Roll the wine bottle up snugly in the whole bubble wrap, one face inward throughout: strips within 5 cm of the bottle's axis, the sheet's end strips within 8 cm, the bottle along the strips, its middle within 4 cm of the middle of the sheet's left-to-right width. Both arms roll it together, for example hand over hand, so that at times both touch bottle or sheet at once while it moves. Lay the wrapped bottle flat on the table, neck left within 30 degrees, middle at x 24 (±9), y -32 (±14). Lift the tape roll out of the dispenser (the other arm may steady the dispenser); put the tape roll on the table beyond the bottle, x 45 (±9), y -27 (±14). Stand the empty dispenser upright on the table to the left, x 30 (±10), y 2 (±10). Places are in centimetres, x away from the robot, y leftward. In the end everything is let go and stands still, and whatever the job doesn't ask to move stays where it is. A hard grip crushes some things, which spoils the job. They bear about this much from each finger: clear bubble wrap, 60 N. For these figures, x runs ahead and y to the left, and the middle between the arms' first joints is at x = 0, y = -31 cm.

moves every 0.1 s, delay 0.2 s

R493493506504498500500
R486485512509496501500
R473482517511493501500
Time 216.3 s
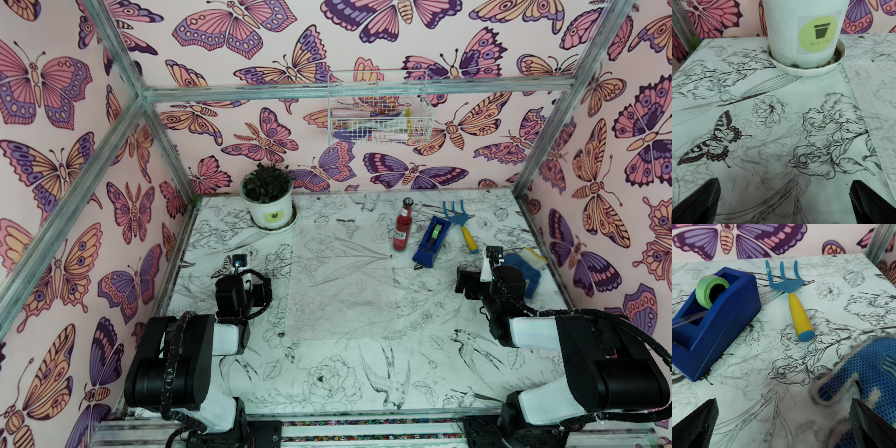C551 R594706379506545589600500494091 L438708377494544590600503505091

R463481521513490501500
R471481519512492501500
R471479521513492502500
R468476522513491502500
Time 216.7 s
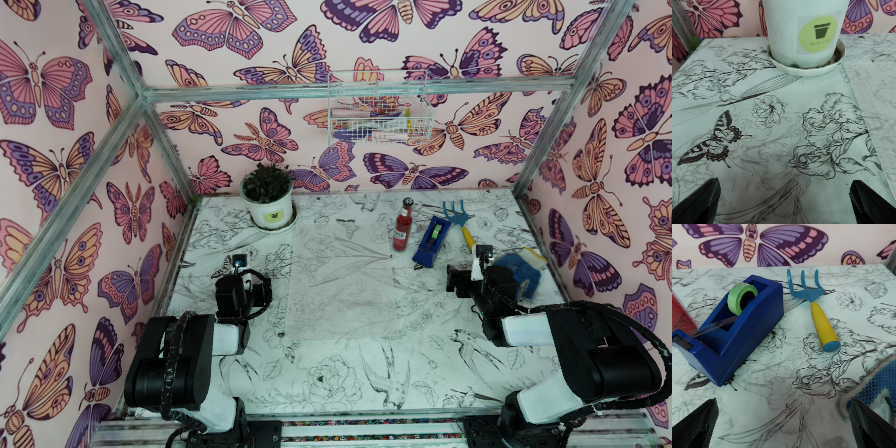C551 R586705382498541591600500502091 L438708377494544590600503505091

R471479519511492502500
R467479519512490502500
R465480519512490502500
R470484516510491501500
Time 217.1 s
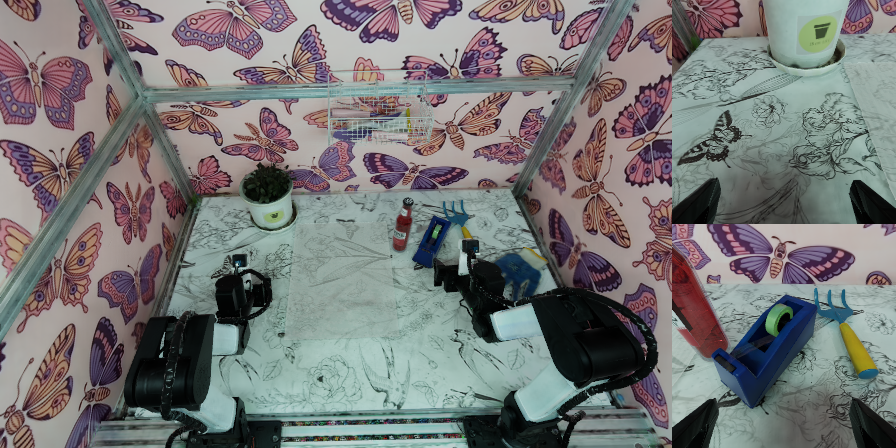C551 R577702386490533594599502510091 L438708377494544590600503505091

R466482517511490501500
R468481518512491501500
R470484516511491501500
R472485514509492500500
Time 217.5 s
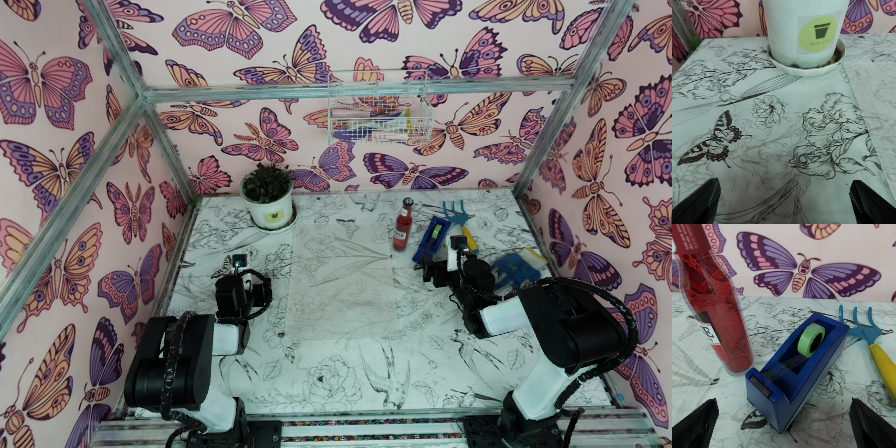C551 R568700391481527594598502519091 L438708377494544590600503505091

R476486512508493500500
R477487512508494500500
R479491511506494500500
R483493509505495500500
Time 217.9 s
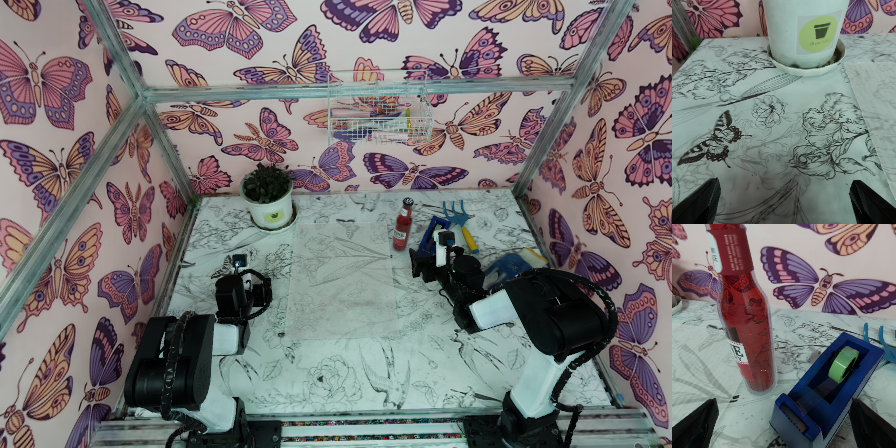C551 R560698394474521594596501527091 L438708377494544590600503505091

R485492508505496500500
R486492507505496500500
R487494506505496500500
R487494506504496500500
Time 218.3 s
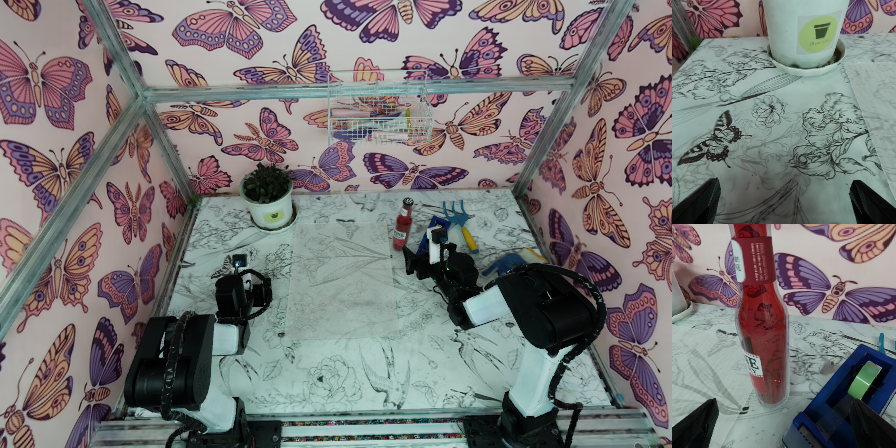C551 R556697396470519594595501530091 L438708377494544590600503505091

R488494506504497500500
R490493505504497501500
R492494504504498500500
R495495503503498500500
